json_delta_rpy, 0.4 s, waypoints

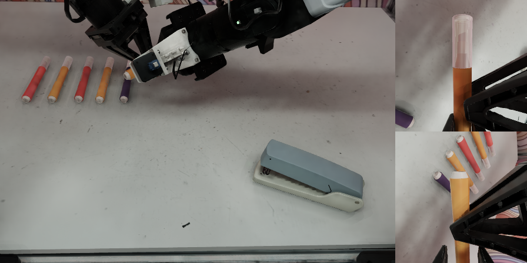R 332 41 104, 49 61 -62, 45 43 78, 31. L 326 72 97, -8 -56 -82, -68 -58 46, 14. Camera -142 9 411, 70 -4 -71, -2 -100 3

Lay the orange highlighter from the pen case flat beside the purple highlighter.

{"right": {"position": {"x": 27.5, "y": -79.5, "z": -6.2}, "rotation": {"roll": -1.8, "pitch": -1.0, "yaw": -4.9}, "grip": 0.36}, "left": {"position": {"x": -1.4, "y": 5.7, "z": -12.0}, "rotation": {"roll": 5.2, "pitch": -1.0, "yaw": 9.7}, "grip": 0.00}}
